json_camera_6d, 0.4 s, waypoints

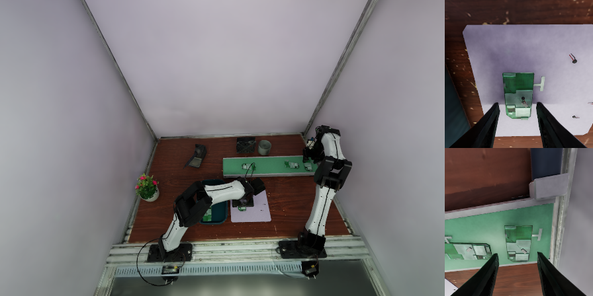R 537 83 988, 3 64 77, 99 9 -11, 55. L 107 302 879, 3 52 85, 100 -3 -2, 55. Camera 898, -3 -64 -77
{"right": {"position": [0.537, 0.083, 0.988], "rotation": [0.138, -0.765, 0.629, 0.990, 0.088, -0.110], "gripper": 0.055}, "left": {"position": [0.107, 0.302, 0.879], "rotation": [-0.015, -0.852, 0.523, 0.999, -0.028, -0.017], "gripper": 0.055}}

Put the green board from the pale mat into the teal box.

{"right": {"position": [0.537, 0.083, 0.988], "rotation": [0.139, -0.765, 0.629, 0.990, 0.088, -0.112], "gripper": 0.056}, "left": {"position": [0.107, 0.307, 0.885], "rotation": [-0.012, -0.848, 0.530, 1.000, -0.017, -0.005], "gripper": 0.056}}
